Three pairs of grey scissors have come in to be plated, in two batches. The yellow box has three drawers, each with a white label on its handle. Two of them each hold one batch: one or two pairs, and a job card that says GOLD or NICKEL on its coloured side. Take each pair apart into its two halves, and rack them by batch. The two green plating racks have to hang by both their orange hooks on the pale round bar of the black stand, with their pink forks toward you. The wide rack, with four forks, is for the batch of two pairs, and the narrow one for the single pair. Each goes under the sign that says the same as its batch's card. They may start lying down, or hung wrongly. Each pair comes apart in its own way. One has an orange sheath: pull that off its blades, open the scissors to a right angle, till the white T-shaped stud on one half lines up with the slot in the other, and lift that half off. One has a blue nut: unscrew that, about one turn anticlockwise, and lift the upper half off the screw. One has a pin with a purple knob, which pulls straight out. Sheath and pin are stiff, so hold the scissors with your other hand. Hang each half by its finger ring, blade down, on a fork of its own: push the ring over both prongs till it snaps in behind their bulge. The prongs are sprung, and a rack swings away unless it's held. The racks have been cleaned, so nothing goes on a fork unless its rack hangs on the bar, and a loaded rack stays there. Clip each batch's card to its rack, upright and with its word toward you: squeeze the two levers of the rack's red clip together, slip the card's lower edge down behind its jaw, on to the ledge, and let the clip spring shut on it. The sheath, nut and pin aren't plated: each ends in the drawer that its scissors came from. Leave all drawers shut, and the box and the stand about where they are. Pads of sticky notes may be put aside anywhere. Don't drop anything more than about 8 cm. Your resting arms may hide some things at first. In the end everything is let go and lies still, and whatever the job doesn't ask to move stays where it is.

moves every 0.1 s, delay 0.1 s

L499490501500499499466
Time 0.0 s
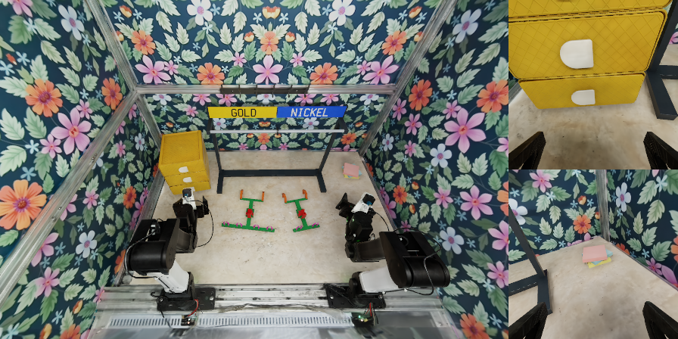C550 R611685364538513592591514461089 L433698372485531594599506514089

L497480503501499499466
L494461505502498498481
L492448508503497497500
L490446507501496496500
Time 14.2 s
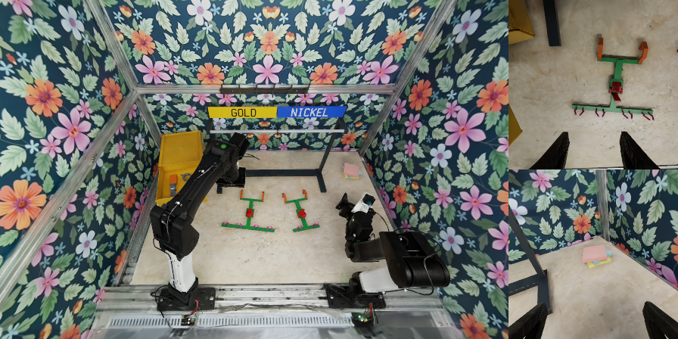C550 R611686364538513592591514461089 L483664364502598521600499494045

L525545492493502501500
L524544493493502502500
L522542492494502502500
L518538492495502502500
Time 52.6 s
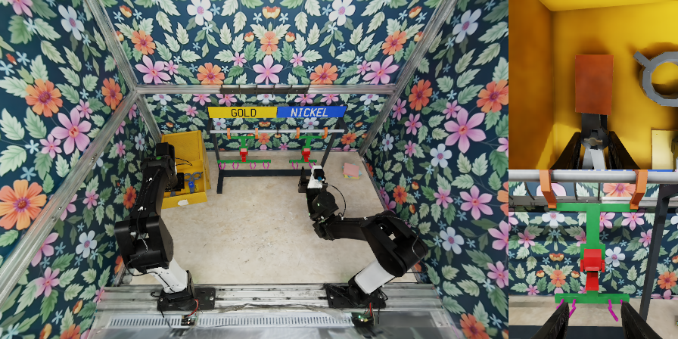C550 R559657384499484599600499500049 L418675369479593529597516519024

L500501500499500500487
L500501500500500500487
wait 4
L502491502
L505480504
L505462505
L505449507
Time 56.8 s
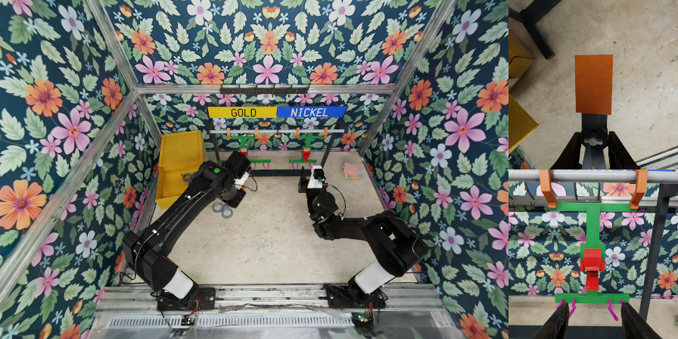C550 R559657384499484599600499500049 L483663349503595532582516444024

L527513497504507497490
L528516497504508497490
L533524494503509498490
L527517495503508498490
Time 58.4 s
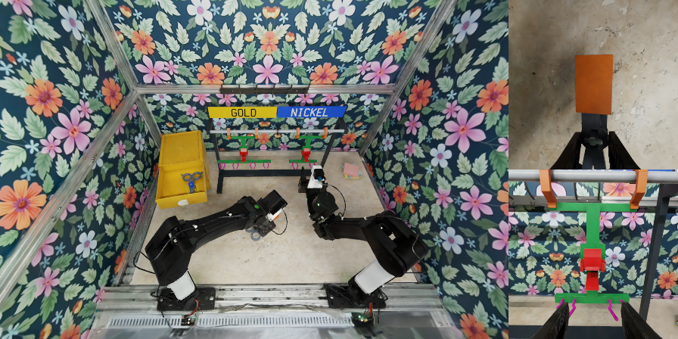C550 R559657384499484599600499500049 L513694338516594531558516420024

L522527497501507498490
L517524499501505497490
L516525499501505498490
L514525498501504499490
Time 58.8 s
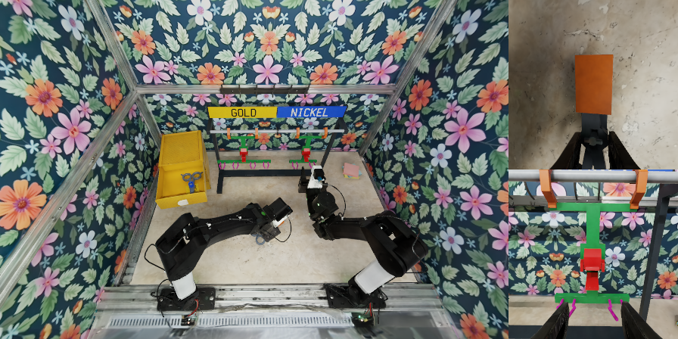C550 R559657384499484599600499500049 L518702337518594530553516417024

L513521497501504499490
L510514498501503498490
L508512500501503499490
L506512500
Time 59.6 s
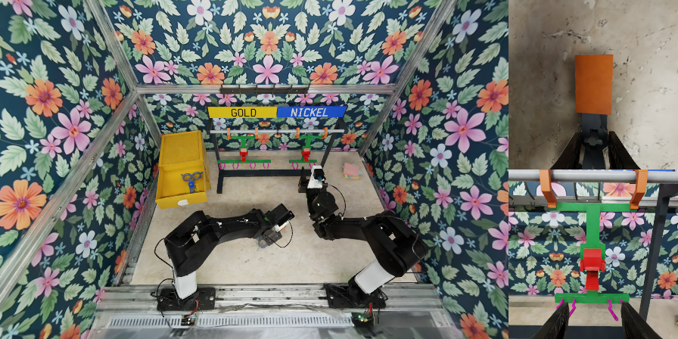C550 R559657384499484599600499500049 L520710337520593530551516415024

L503510498
L503508498
L503506498
L503506498
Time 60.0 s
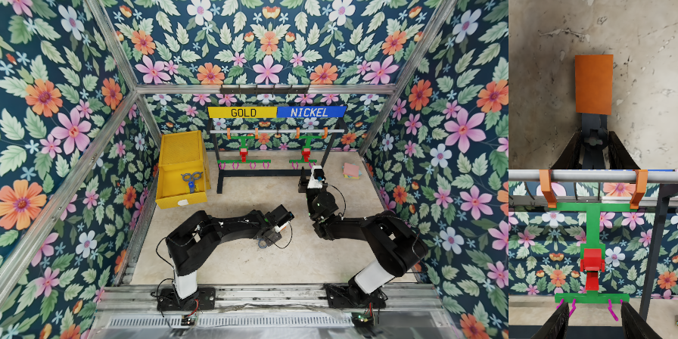C550 R559657384499484599600498500049 L521712337520593530551516415024

L502506497
L502506497
L502506497
L501504498
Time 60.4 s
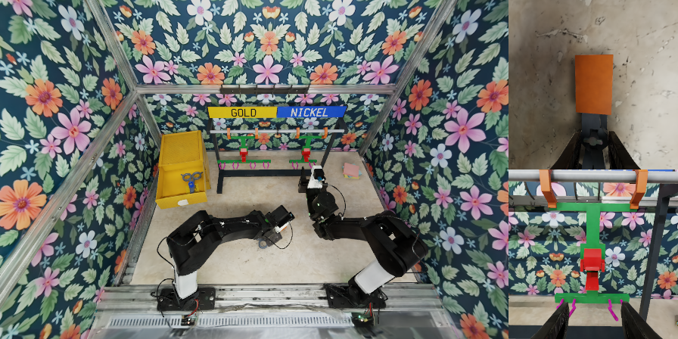C550 R559657384499484599600498500049 L521713337520593530550516415024

hold
hold
hold
hold
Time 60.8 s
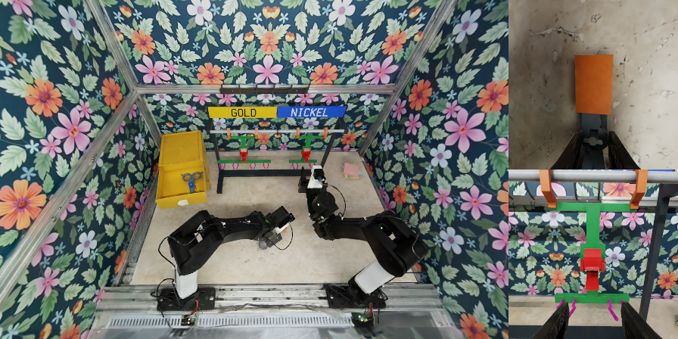C550 R559657384499484599600498500049 L521713337520593530549516415024

hold
R513503496498500501500 L500499500500500500515
R525505491496500502500 L500499500500500500515
R531509481494499502500 L500499500500500500512
R530511475493499503500
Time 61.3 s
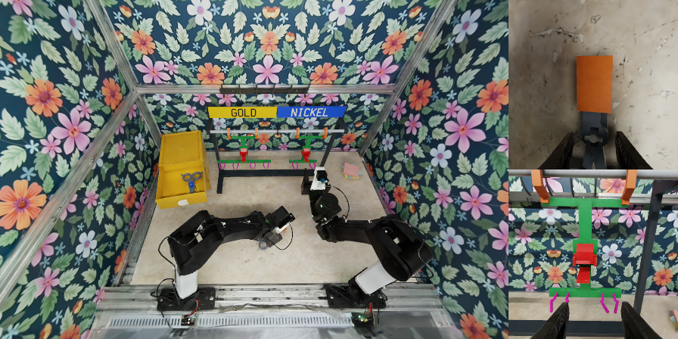C550 R564658381501486599600498499049 L521713337520593530549516415037

R524516471492497503500
R515521468490497503500 L503500502497499500500
R508523465490496503500 L507500504495499501500
R505524463489497503500 L510500507493499502500
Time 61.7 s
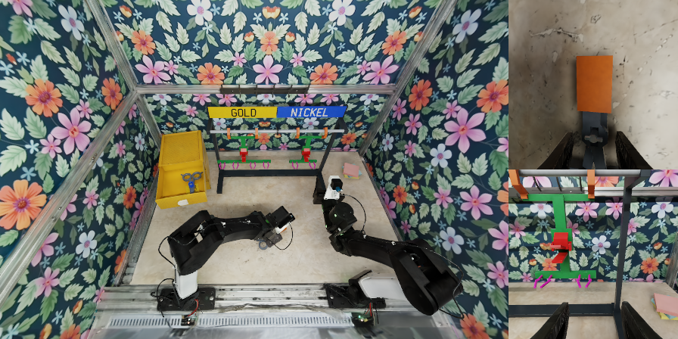C550 R573660371501492600600501499049 L522713337520593529549516414037

R502521476491498502500 L508500505494499502500
R498522475491499501500 L507501506491499503507
R496526472490500501500 L507502508488498504507
R496529463489500501500 L512502512486497505500
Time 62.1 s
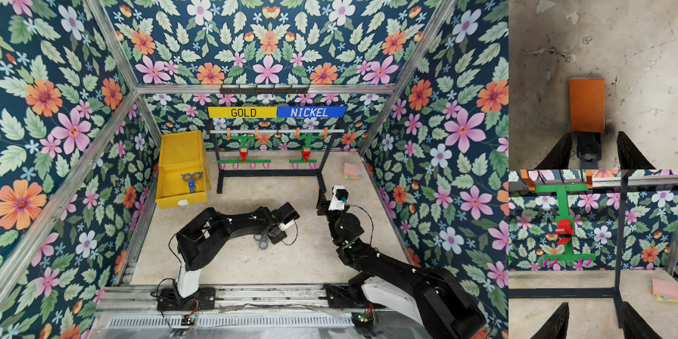C550 R573664360497497600600503503049 L527713338520595524549511413042

R501520474492502501500 L506502507489498504500
R501523476490504500500 L501503502489499505500
R497528473488504500500 L498503499489499505500
R492533465487503500500 L502503503489498505500
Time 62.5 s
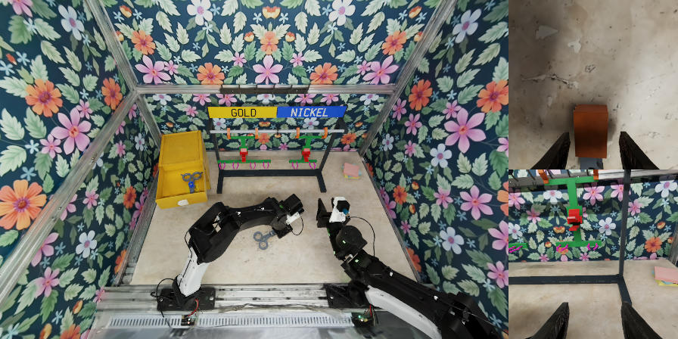C550 R570667350494502600600505506049 L532713342518597515549505413044

R500525475490505500500 L499503503492498504500
R502526477490507499500 L495503500494499504500
R500528475489508498500 L492502498495499503500
R492527467489505500500 L494501499496499502500
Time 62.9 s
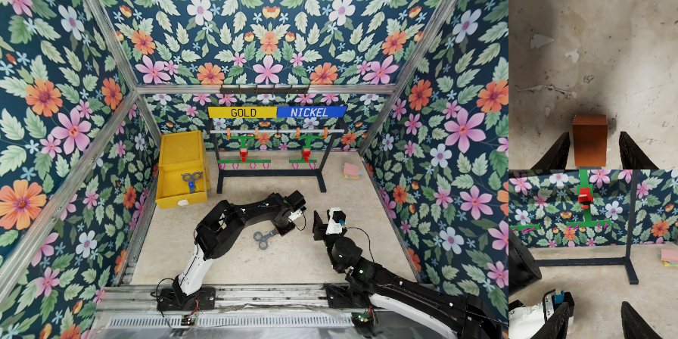C550 R565673341491510599599508508049 L533713343516598510550501413044

R499517477492507500500 L495501501497499502500
R501512480494510501500 L496501502
R496511479493510502500 L497501502
R486515472492507502500 L497501500
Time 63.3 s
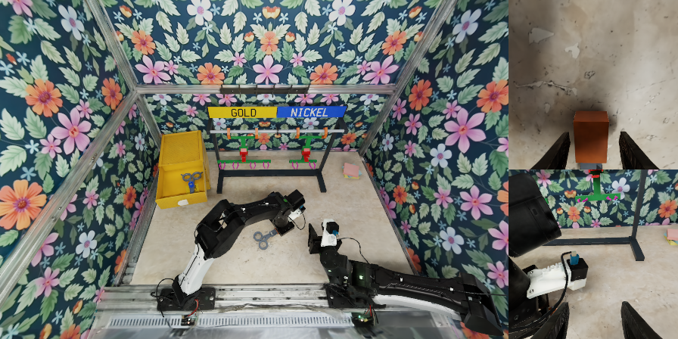C550 R560680331490521597599507509049 L532713343515599508550500413044

R495509481496507503500 L498501499
R498510484497509503500
R495510484496508504500
R480510479495506504500
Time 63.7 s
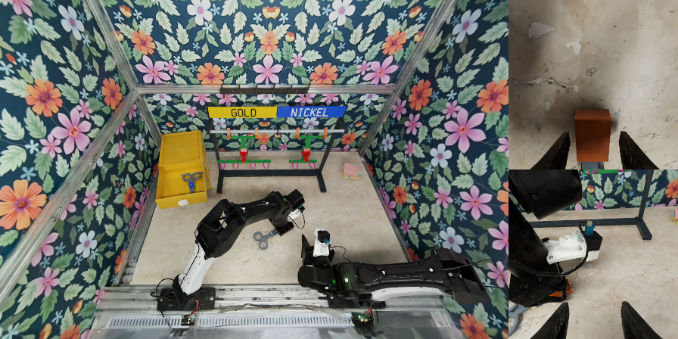C550 R554686324491531595599508507049 L532714343514599507550499414044

R488507485497505503500
R488508489496505503500
R483510490495504502500
R470515486493502499500
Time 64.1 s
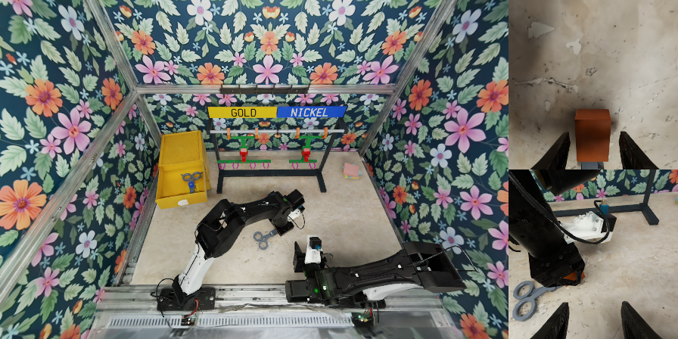C550 R547690319493536593599510504049 L532714343514599507550499414044

R477512489494501498500
R477512493494502498500
R474513497494501496500
R464517497494501494500
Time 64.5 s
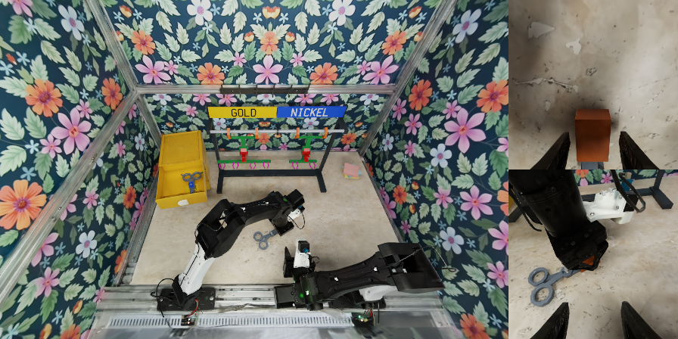C550 R539694315493542591599511503049 L532714343514599507550499414044

R474513499496500495500
R474513503496500494500
R475512507496500493500
R471512509496500492500
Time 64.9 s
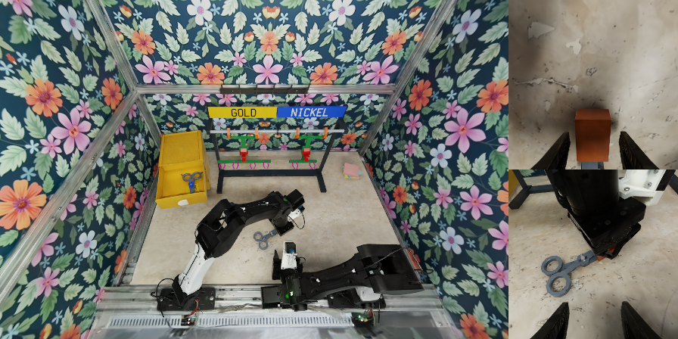C550 R528699314494548588600508502049 L532714343514599507550499414044

R473512507497499493500
R482509505498499493500
R486508505498499493500
R488507506499499493500
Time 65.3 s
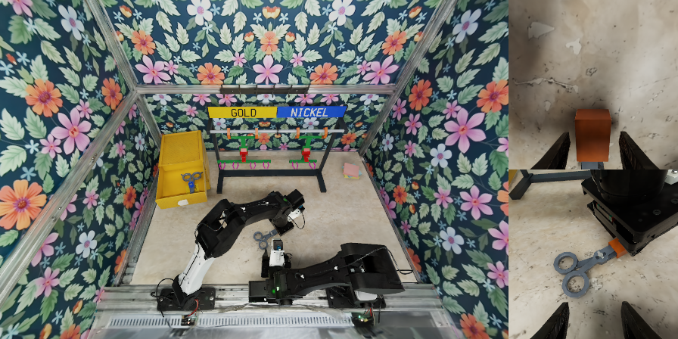C550 R520702316496551586600506502049 L532714343514599507550499414044

R490506507499499494500
R491506506499499494500
R492506505500499494500
R491506505500499494500
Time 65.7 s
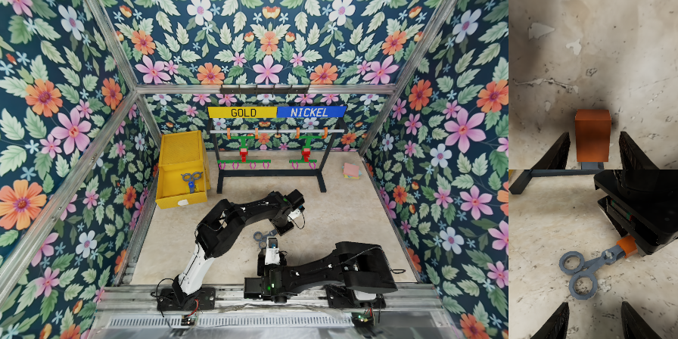C550 R517703318496553585600504502049 L532714343514599507550499414044

R492506505500500494500
R493505506500500495500
R496504505500500495500
R499504503500500495500
